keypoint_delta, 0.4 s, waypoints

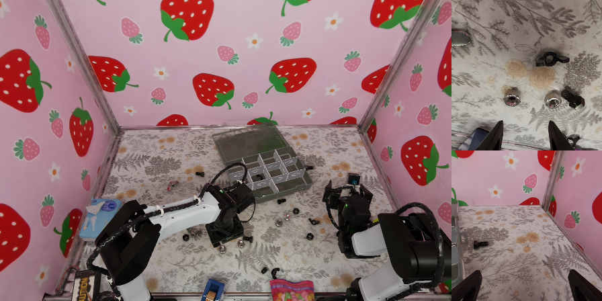R 398 785 484, 29 22 93, 96 -12 -27, 96. L -13 831 318, 7 100 -1, 93 -6 37, 51. Camera 900, -2 77 64, 100 2 0

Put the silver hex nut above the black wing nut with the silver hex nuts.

R500500500 L497511486491504506486498495
